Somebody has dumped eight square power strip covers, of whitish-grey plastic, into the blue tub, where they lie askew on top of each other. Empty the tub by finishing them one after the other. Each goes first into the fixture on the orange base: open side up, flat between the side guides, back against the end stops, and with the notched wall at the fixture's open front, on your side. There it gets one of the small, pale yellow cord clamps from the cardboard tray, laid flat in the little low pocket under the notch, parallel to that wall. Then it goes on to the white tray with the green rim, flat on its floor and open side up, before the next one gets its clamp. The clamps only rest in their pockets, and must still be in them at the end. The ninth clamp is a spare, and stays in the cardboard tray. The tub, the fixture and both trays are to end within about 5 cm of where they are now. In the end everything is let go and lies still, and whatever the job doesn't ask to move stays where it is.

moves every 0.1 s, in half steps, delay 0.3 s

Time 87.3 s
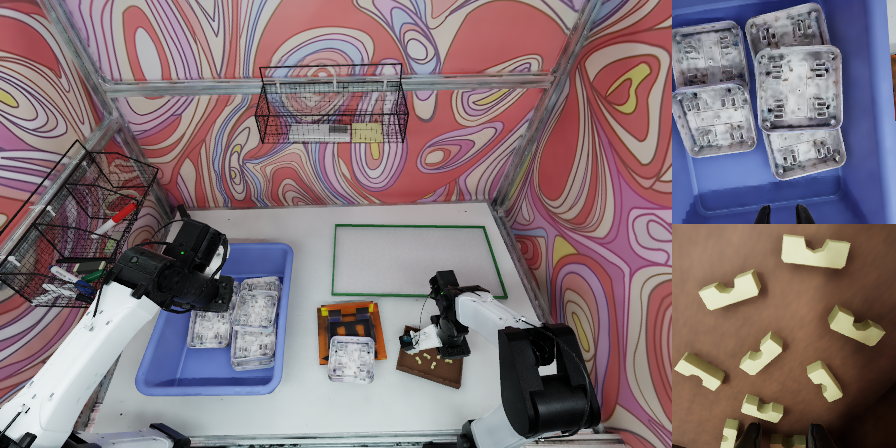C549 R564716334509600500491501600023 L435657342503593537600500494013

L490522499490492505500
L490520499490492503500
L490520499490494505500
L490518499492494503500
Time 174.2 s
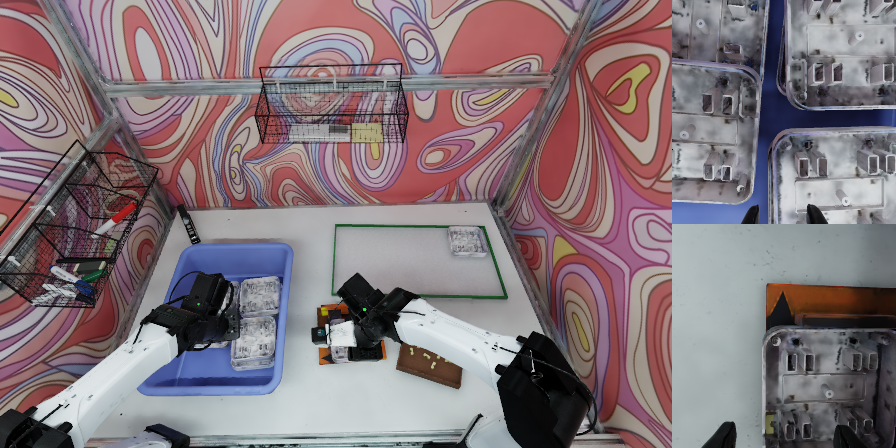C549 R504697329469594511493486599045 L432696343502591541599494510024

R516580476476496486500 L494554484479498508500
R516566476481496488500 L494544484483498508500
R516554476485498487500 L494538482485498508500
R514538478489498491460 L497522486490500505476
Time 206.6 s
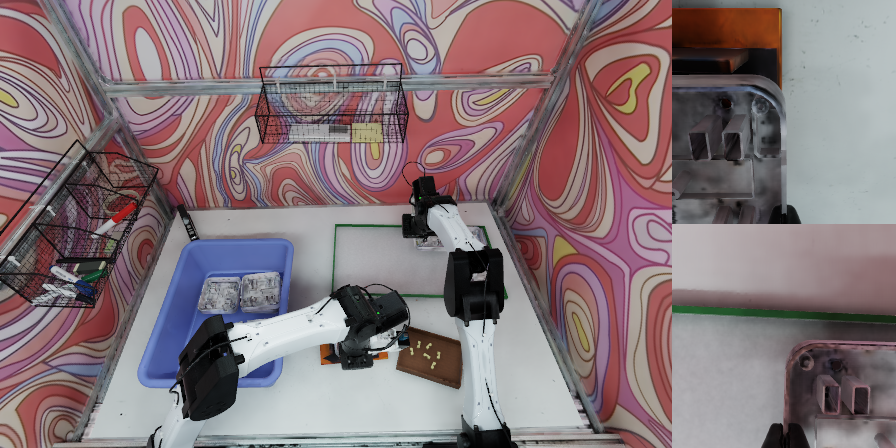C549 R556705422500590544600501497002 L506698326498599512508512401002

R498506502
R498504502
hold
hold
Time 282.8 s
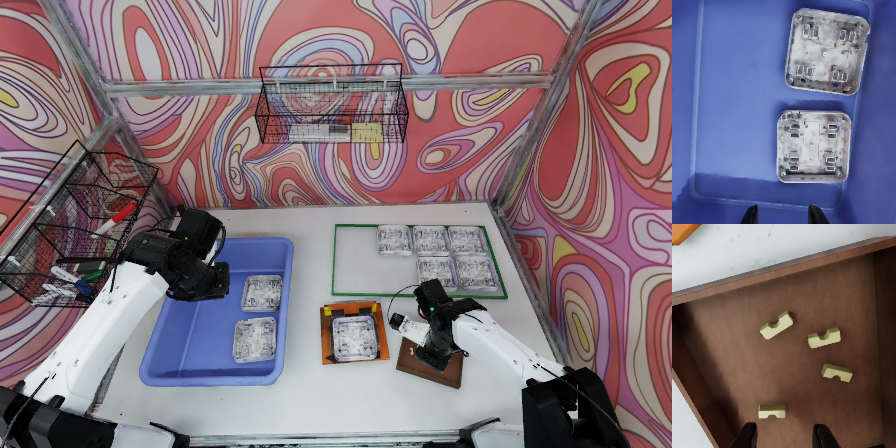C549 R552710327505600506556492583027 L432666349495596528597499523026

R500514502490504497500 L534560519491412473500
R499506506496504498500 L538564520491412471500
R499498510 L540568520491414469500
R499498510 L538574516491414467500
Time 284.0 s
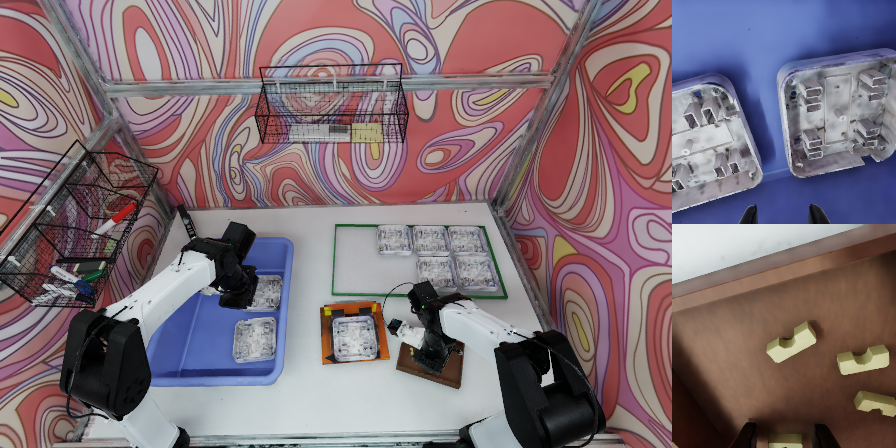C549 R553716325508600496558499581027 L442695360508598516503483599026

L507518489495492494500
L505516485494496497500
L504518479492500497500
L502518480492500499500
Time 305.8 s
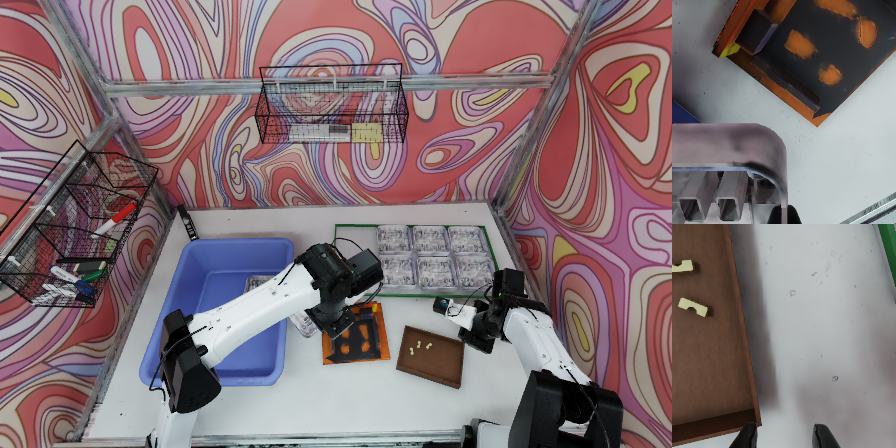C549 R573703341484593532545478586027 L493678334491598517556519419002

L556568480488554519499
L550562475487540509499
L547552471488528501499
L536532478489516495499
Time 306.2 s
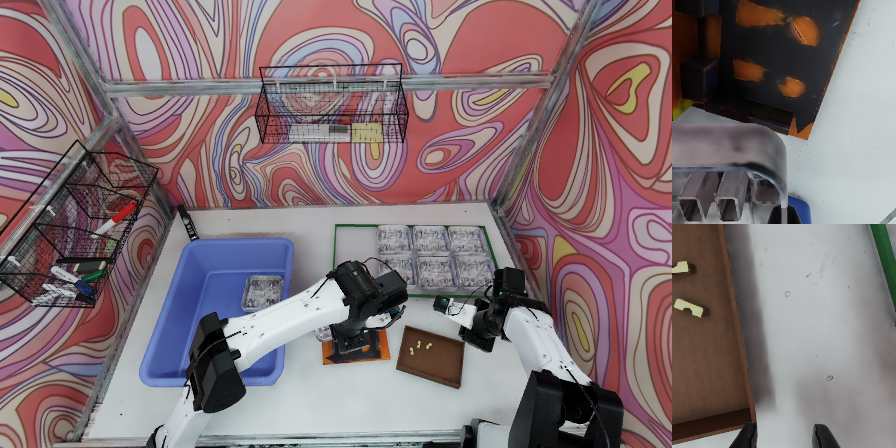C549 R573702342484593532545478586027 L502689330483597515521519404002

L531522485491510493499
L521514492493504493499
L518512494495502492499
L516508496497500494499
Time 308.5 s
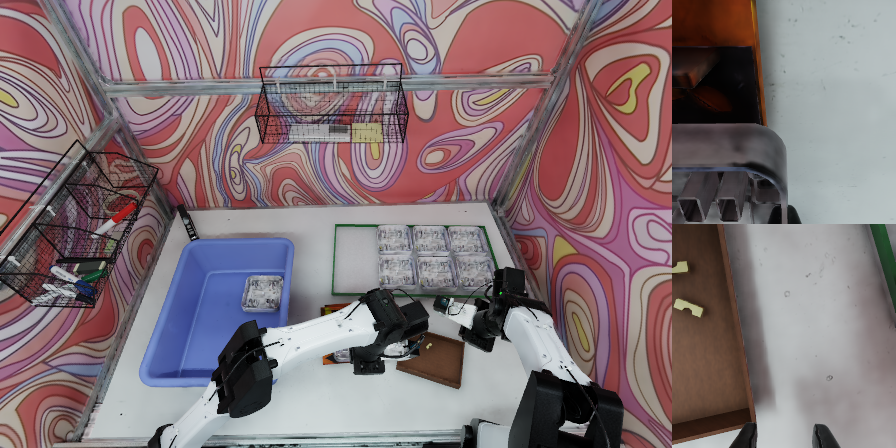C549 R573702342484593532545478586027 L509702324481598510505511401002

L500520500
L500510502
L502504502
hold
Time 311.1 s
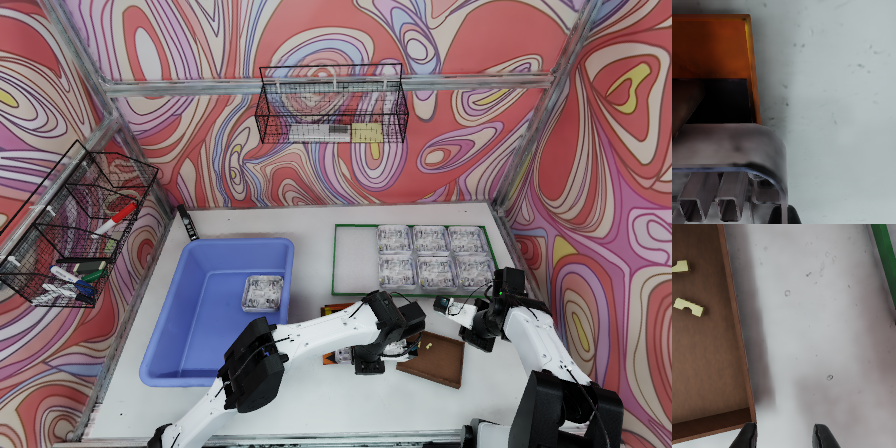C549 R573702341484593532545478586027 L510709325483599505506506400002

L499506514499500488500
L503500510501500490499
L503490506501500492499
L502486504501500494499
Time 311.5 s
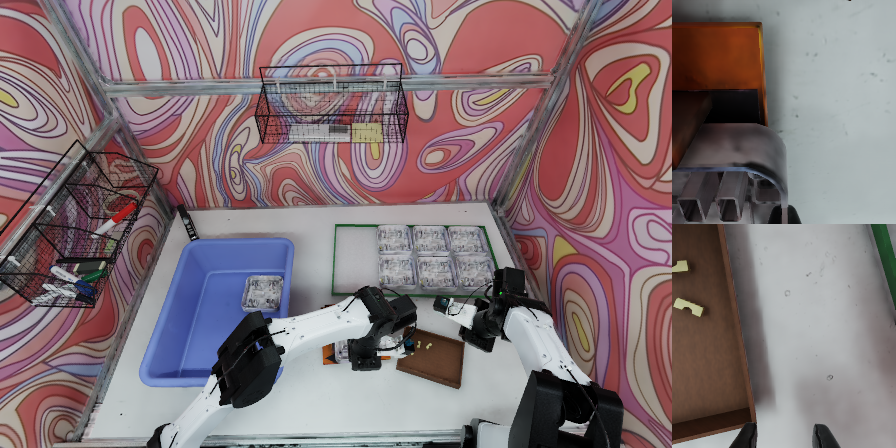C549 R573702341484593532545478586027 L510712327490600500507501400002

L502486504501500494499
L502486504501500494499
L502486504501500494500
L502486504501500494500
L502486504501500494499
L502486502
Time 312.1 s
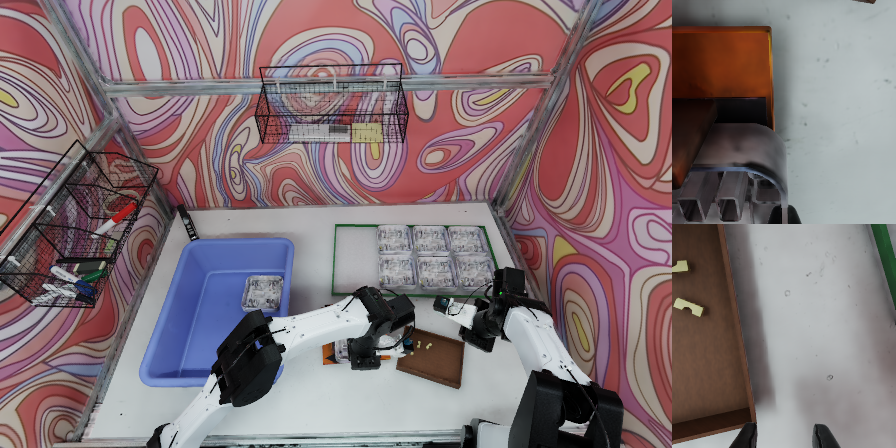C549 R573702341484593532545478586027 L510712327491600500507501400002

L502488498
L502494496
hold
hold
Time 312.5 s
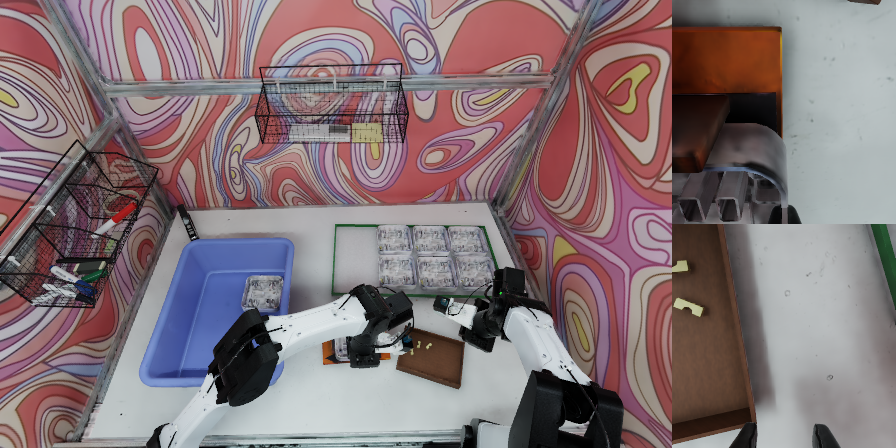C549 R573702341484593532545478586027 L510711328493600501507501400002

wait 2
L503506506502500500499
L502510516504500500499
L502514520
L500518522506500501499
L500520522
L498522520
L498522518504500504514
L497520514502500504508
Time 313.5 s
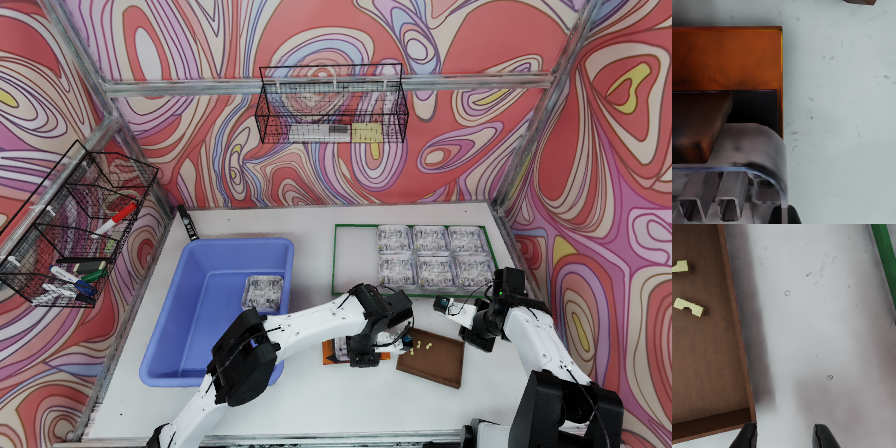C549 R573702341484593532545478586027 L510711329494600501507501400002

L497520510500500504506
L492520503499500506500
L494518497495500507529
L493516491493500507529
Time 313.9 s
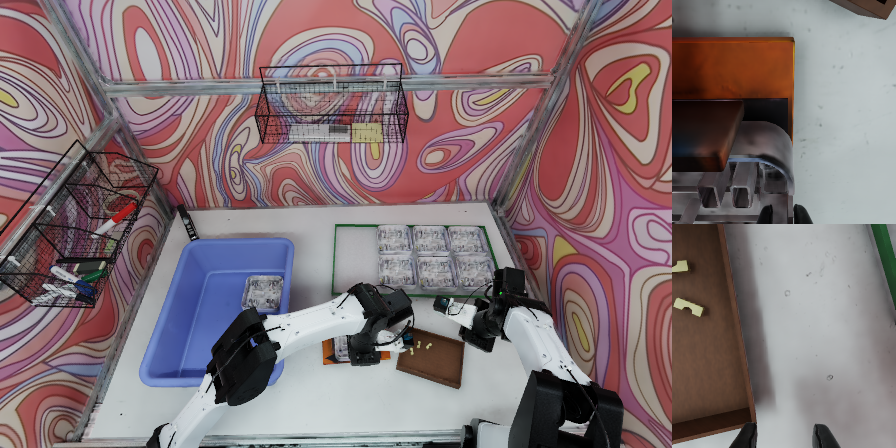C549 R573702341484593532545478586027 L511711330495600502507502400009

L493514491495500507515
L493512493496500504500
L497490494500500500500
L501466494501500494500
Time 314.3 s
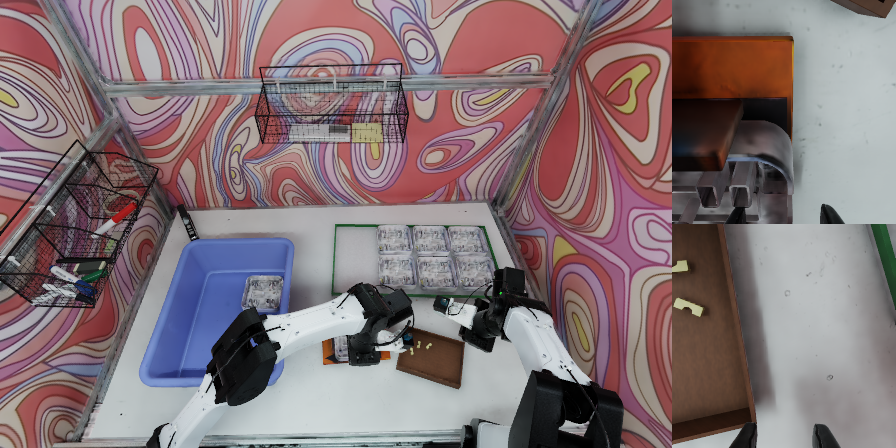C549 R573702341484593532545478586027 L510711329495600501507502400038

L497430492505496487500
L493400491507494485500
L476378500504484483489
L461370514502474484489
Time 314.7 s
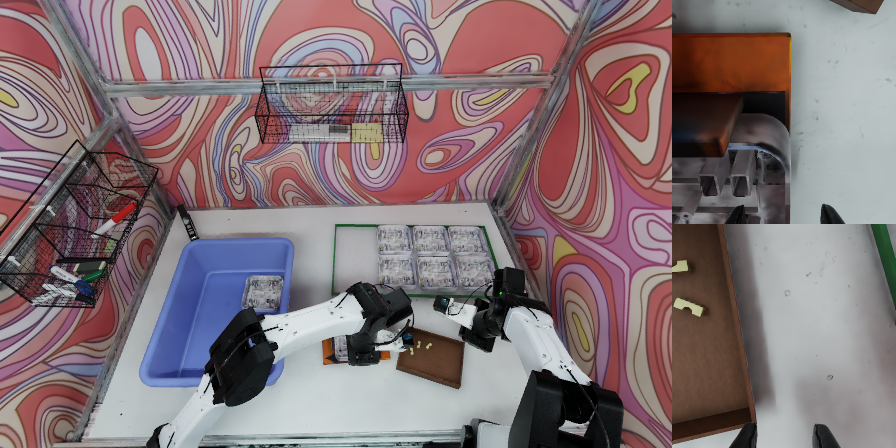C549 R573702341484593532545478586027 L511707329498600503507503400038

R479504494496492496500 L448378542504460478493
R461508490493484495500 L439386571507446469500
R420514484489468493500 L417422591508434465500
R389520479487458491500 L402458599508428465500
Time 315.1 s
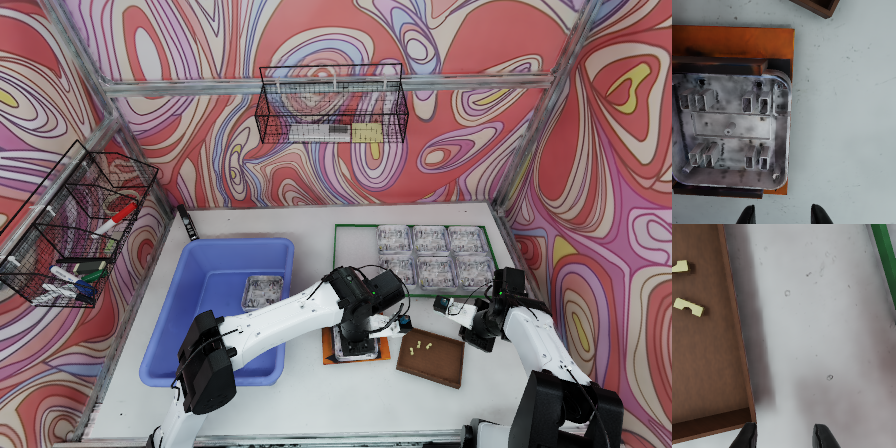C549 R573702341485593532545478586027 L507685331511599508516506401028

R371524473485450491500 L390494600507426469500
R370528471485450491500 L390504606509426471500
R399522474487460493500 L390504608515426470500
R422514482493470495500 L388498608519426470500
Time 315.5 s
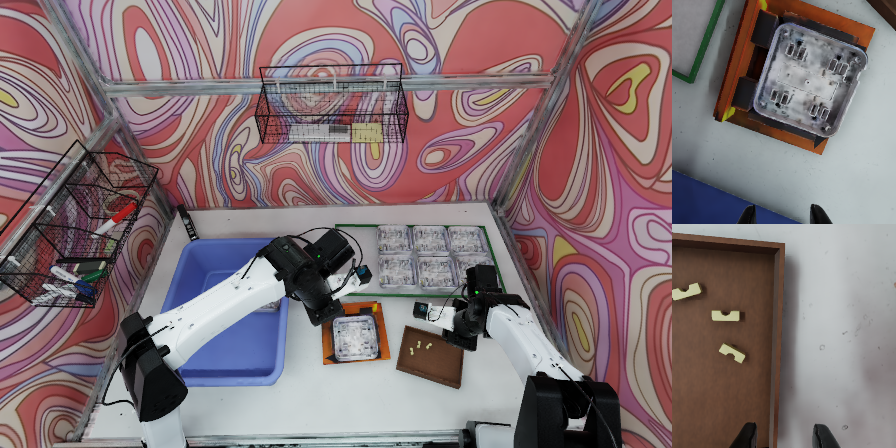C549 R556704340481595524521480596027 L488673344522596519550506414027

R459504494498486496500 L387494610523424471500
R482500498 L385490616527424473500
R494500503 L384492622534424474500
L380494627538424478500
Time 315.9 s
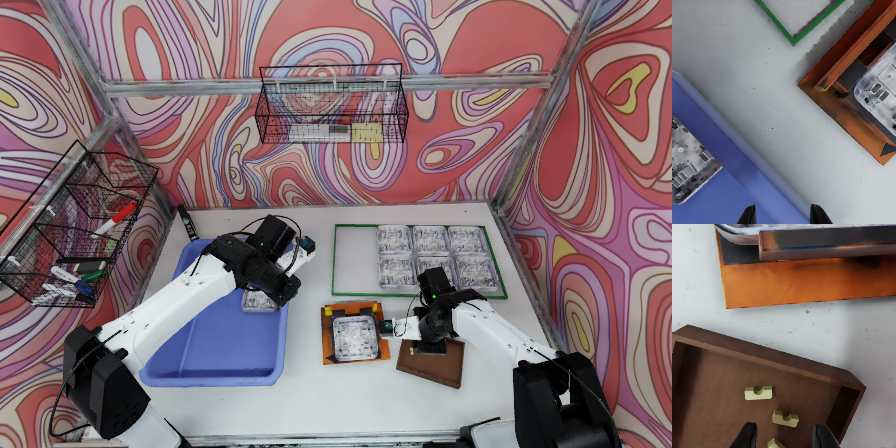C549 R542707336480597514499486599027 L465674358522591534580502440027

L388522622540432482500
R496500498 L397544617541438486500
L418590587529452491500
L434614567520462496500
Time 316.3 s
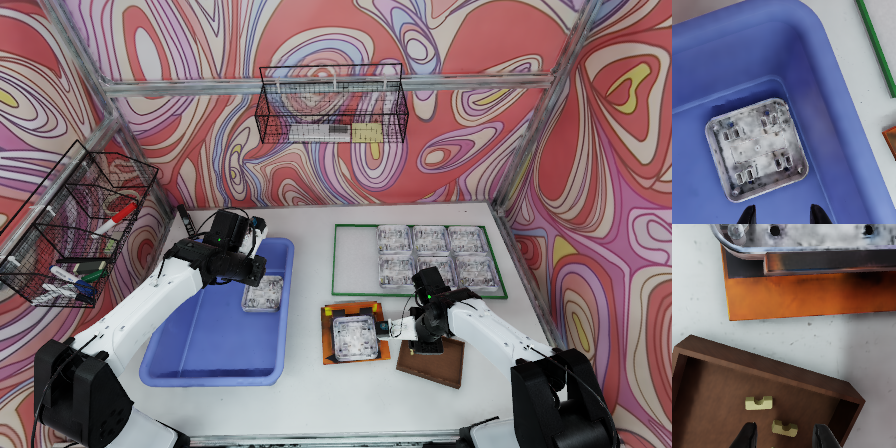C549 R542707336481597514500486599027 L445675373515584553597499474027

L458620539504476502500
L472614517490484505500
L484566516494490505500
L488532519500492502500
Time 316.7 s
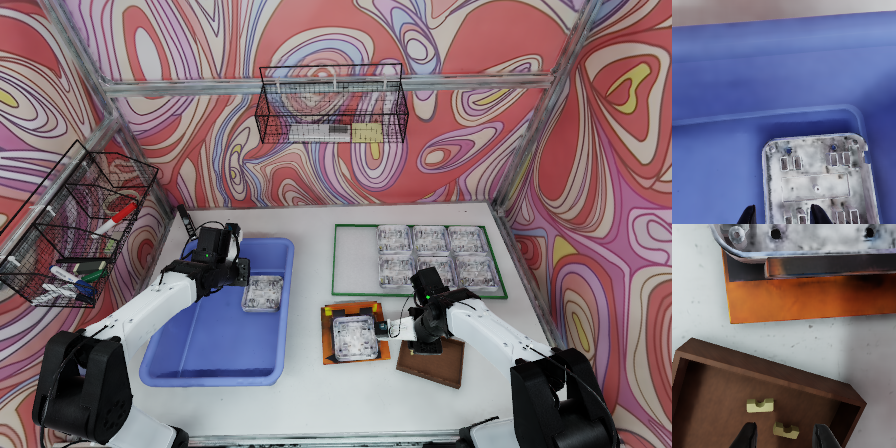C549 R541707336481597514500486599027 L434692379506581559600497493027

L488518519502492502500
L487520515500492502500
L489520513500492502500
L489520513500494502500
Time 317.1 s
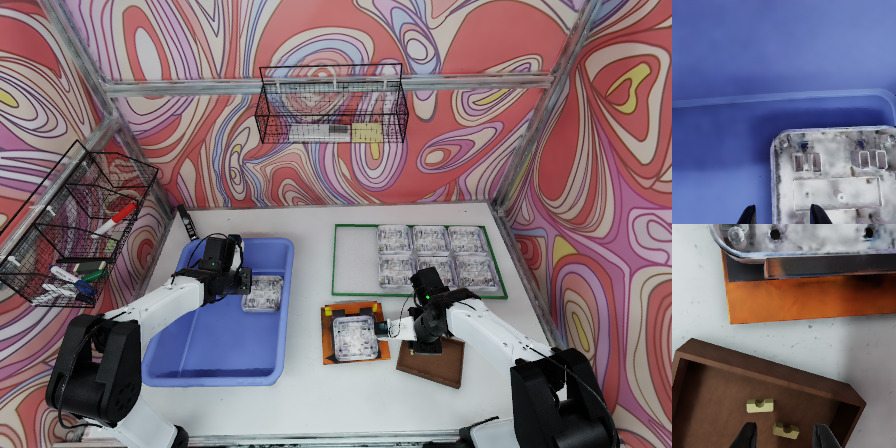C549 R541707336481597514500486599027 L433698379505582557600498495027

L489518511498494502500
L493512507
L496506504
L500498504
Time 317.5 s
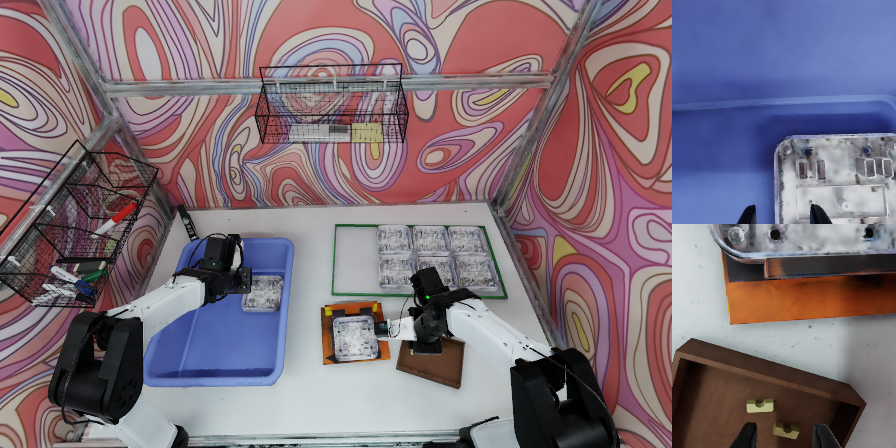C549 R541707336481597514500486599027 L432700380503582557600498497027

L500496504
L502496502
L502498502
hold
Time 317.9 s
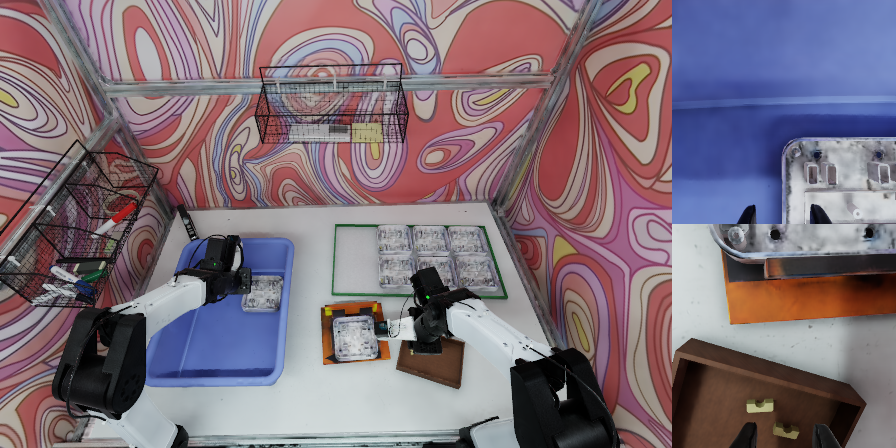C549 R541707336481597514500486599027 L431701380502583556600499498027

L502496502
hold
hold
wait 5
R500512496494500499500 L502518496494502503500
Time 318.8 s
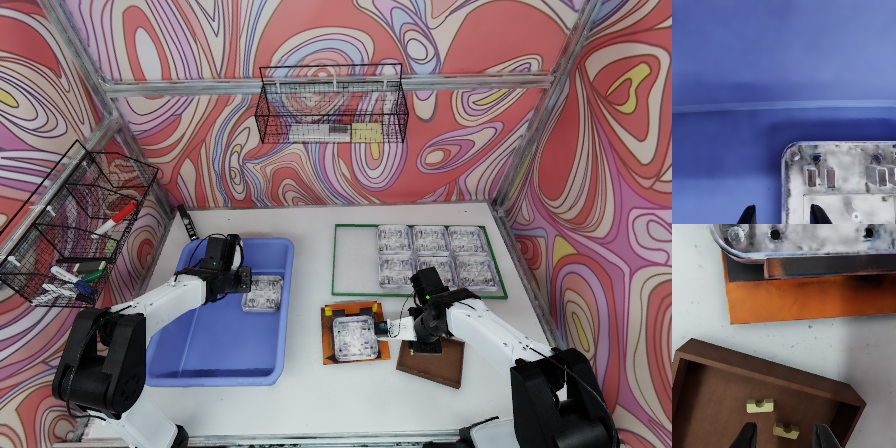C549 R541707336481597514500486599027 L431701381502582557600499498027

R497524492488500497500 L501536494488502503500
R497536486483500496500 L501552490484502504500
R498542484479500494500 L501560488482502504500
R502538484481502496500 L501556486482502504500
R505534485483502496500 L499550488484502504500
R503520490490502497500 L499538490488500503500
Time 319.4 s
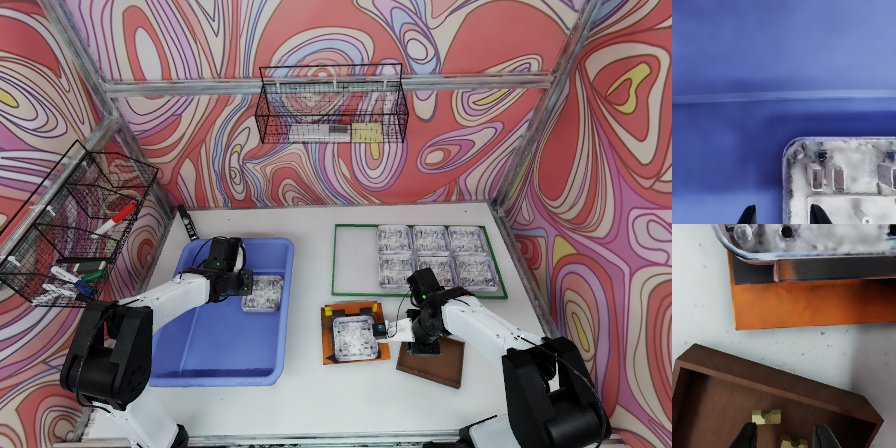C549 R541711335483598507499493600027 L431707380501586551600500498027

R503512494494502499500 L499530490492500503500
R502506496 L499516492494500501474
R502504496 L499508494496500500473
R502504496 L500506496498502500491
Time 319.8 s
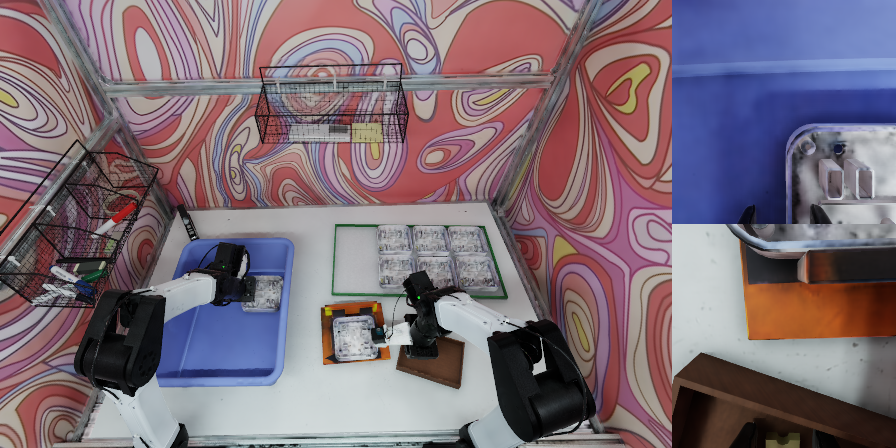C549 R541715333485599501499499600027 L431715378499590545600502498027

R502504496 L499506494
R502504496 L499506494
R502504496 L501506494
R502502498 L501506494
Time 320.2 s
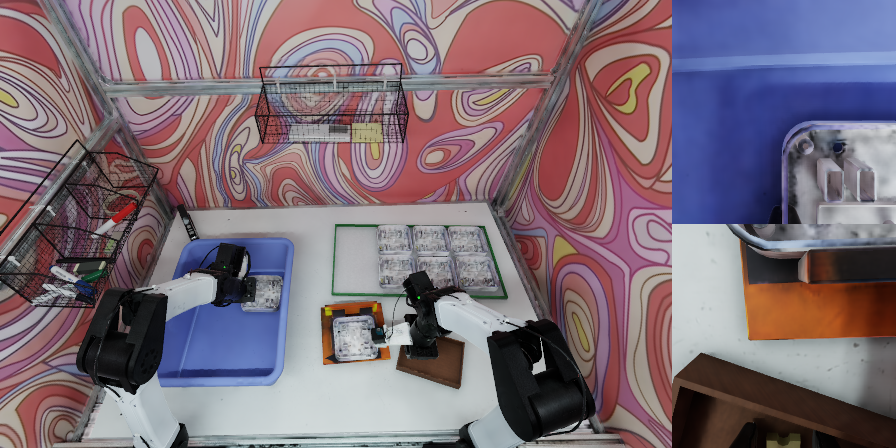C549 R541715333485599501499499600027 L431715378500590544600501498002

L499506494
L499506494
L499506494
L499484492504510500500
L495460488510520499500
L498446480510554501500
L500434480510582501500
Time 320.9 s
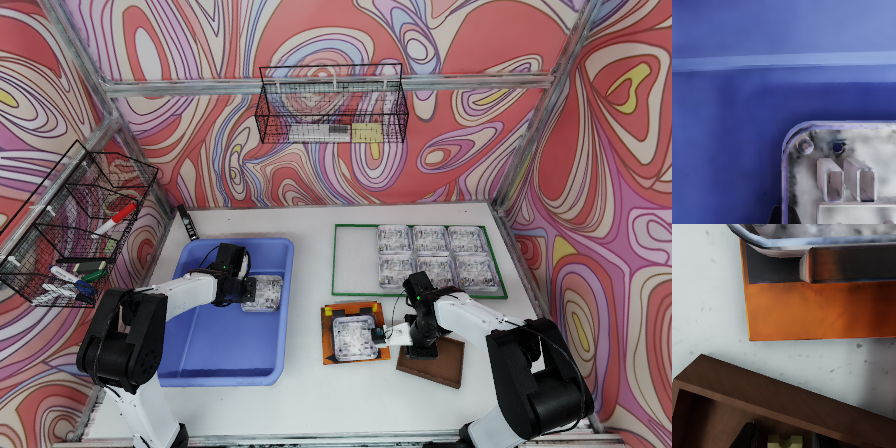C549 R541715333485599500499500600027 L431715378500590544600501498002

L505434487512602501500
L511444487510612501500
L517450490510614501500
L518448496512614501499
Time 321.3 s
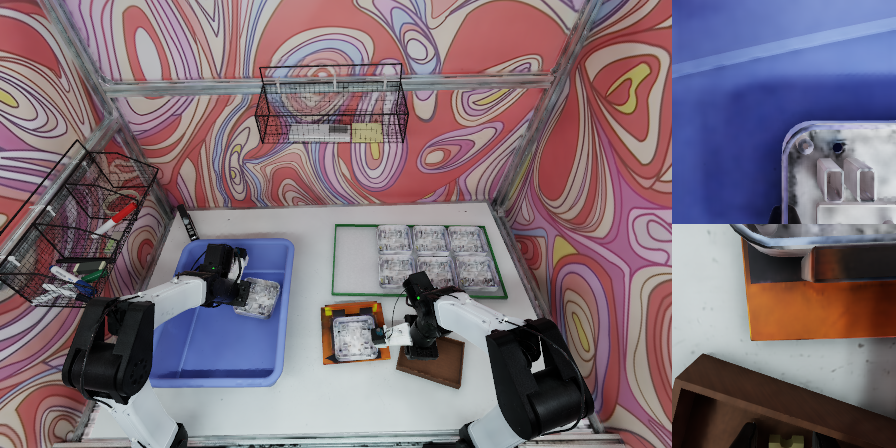C549 R541715333485599500499500600027 L429711375508590544597503475002

L518456498512608499499
L515470490508602499499
L513478487506594497499
L511478489506586495499
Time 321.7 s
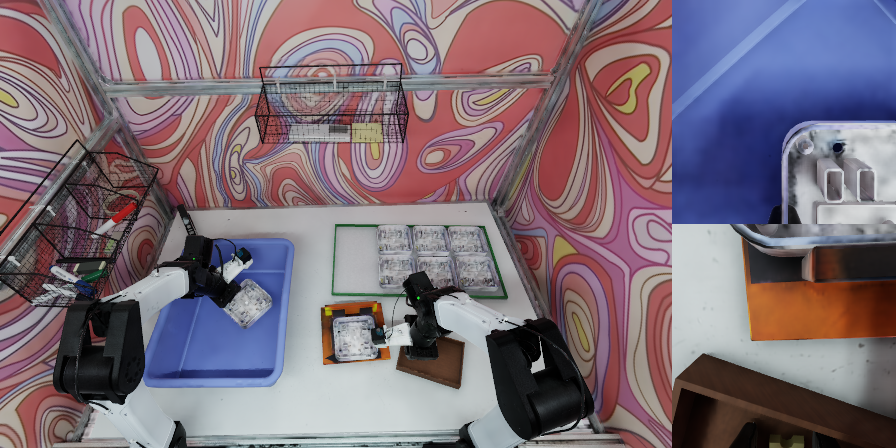C549 R541715333485599500499500600027 L428705375528589536567508426002

L508482501503564494499
L505488512503544494499
L509488505501526492499
L510486499499514490499
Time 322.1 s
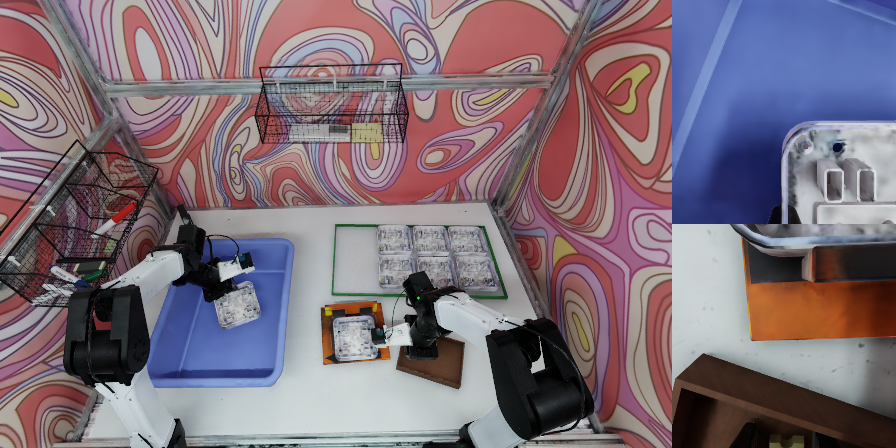C549 R541715333485599500499500600027 L427704376537590523532511406002

L510482495499506490499
L510480497499502490499
L510482499501502490499
L510482501501500490499
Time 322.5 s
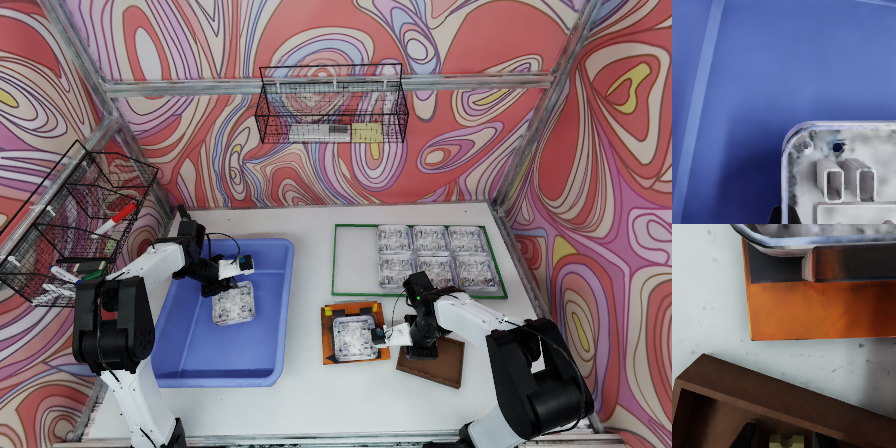C549 R541715333485599500499500600027 L427705377539590520521512403002

L506482501501500490499
L504486502501500494499
L502490502
L504496500
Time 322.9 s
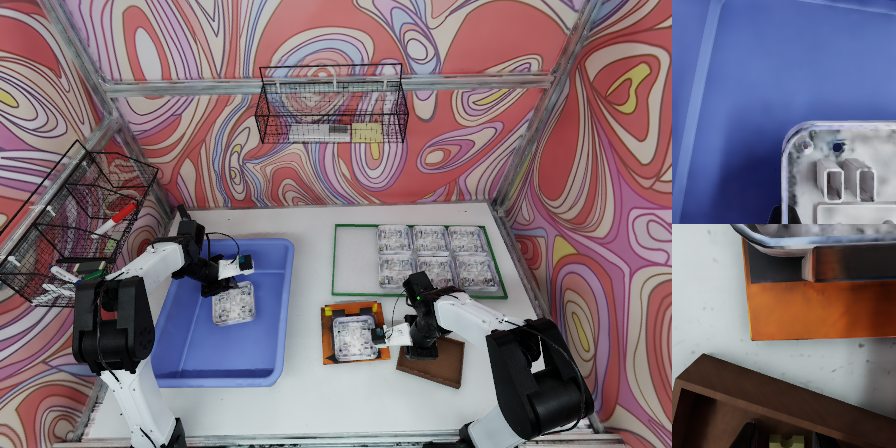C549 R541715333485599500499500600027 L428704377541589519521511403002

L502496500
hold
hold
hold
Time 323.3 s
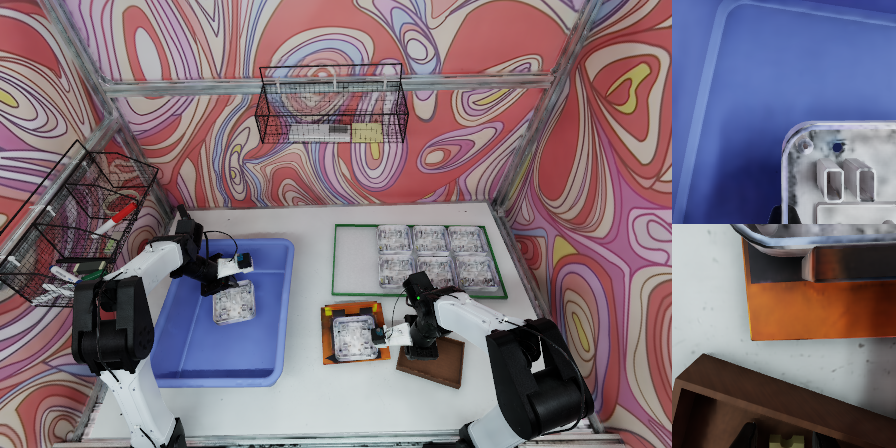C549 R541715333485599500499500600027 L428703377543588519521511403002

hold
R500504498498500500493 L498516498496500500499
R502508496496500498493 L496534496492500499499
R502506496498500498491 L495552492488500499499
R502504498498500498494 L497566488482500500499
R502504496498500498492 L497566488484500500499
R502504496498500498494 L497558488486500499499
